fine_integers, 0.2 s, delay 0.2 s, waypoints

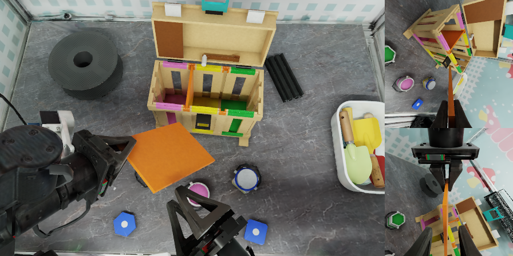R 150 25 308, 74 67 -12, 49 -40 77, 36. L 238 115 299, 59 -49 -64, 49 -41 77, 6. Camera 122 1 729, 33 2 -94, 3 -100 -1
15028,2478,30828,15588,16557,20118,3559,23767,11521,29864,20927,9800,4656,591

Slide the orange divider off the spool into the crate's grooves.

16717,4138,30655,15768,16464,20191,3630,23764,11522,29769,20956,9975,4702,0
